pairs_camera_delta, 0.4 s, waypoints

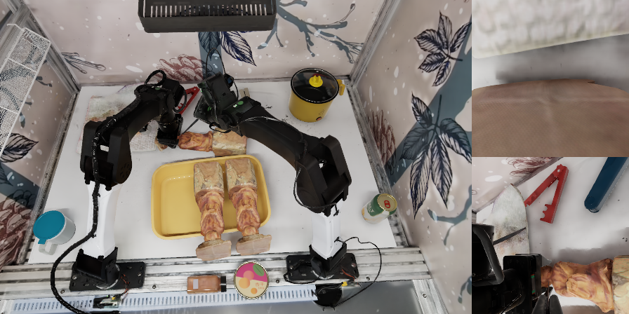R -97 -139 881, -43 -17 89, 81 36 46, 1. L -220 -64 1022, 0 43 90, 9 -90 43, 53. Camera 883, 1 -50 -86

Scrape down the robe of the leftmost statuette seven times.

R: position x=-4 y=+11 z=+24 rotation rx=+1.1 ry=-0.8 rz=+0.4 grip=-1 | L: grip=-41
